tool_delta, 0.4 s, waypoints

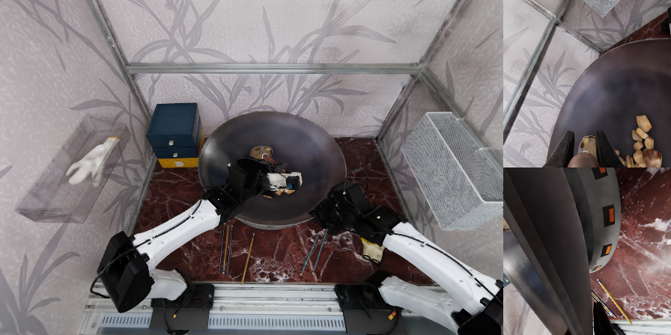R 200 717 341, -46 78 43, 36 61 -71, 6. L 95 577 428, 73 27 63, 20 80 -57, 19. Camera 881, -1 80 60, 100 1 0

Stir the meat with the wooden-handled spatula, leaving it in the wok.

R500500500500500500494 L495537495490495492481
